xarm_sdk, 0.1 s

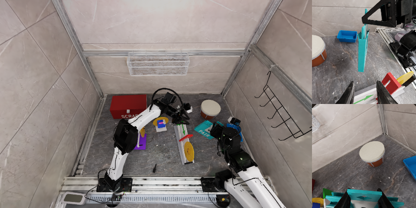R 267 -301 241, 92 -17 -36, -31 -88 -37, 41. L 315 -132 217, -27 -86 -43, -96 25 10, 35. Camera -116 60 901, 64 0 -77, 0 -100 0
right.set_servo_cartesian([267.1, -300.9, 241.5, -134.0, -59.1, -61.1])
right.set_gripper_position(372)
left.set_servo_cartesian([314.7, -131.9, 217.4, 167.1, -63.6, -92.7])
left.set_gripper_position(314)

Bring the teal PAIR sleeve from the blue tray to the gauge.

right.set_servo_cartesian([269.0, -291.9, 249.1, -129.7, -59.1, -61.8])
right.set_gripper_position(0)
left.set_servo_cartesian([315.5, -157.5, 208.7, 169.8, -64.4, -96.7])
left.set_gripper_position(324)
